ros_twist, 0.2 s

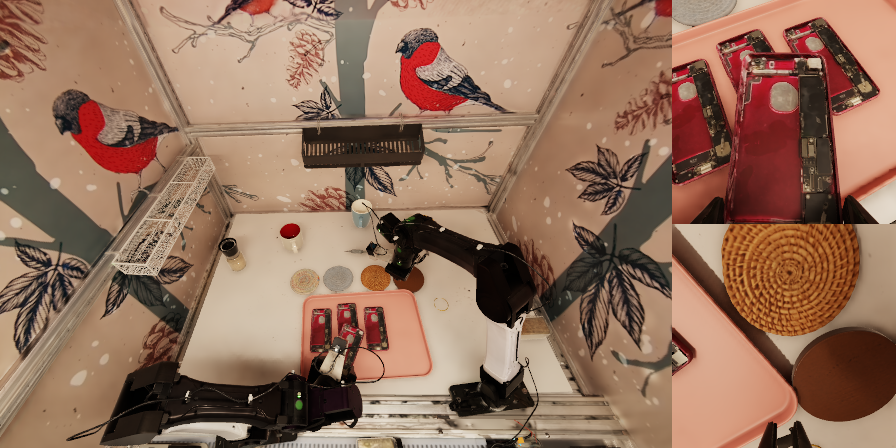R 341 -138 91, 3 0 -100, 77 -64 2, 10. L 103 83 80, 63 -35 -70, -50 -87 -1, 66. Camera -104 80 863, 67 -4 -74, -11 -99 -4

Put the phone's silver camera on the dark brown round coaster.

right_twist: {linear: {x: 0.109, y: -0.101, z: -0.092}, angular: {x: -0.01, y: -0.03, z: -0.08}}
right_gripper: {position: 0.007}
left_twist: {linear: {x: 0.000, y: 0.000, z: 0.000}, angular: {x: 0.00, y: 0.00, z: 0.00}}
left_gripper: {position: 0.025}
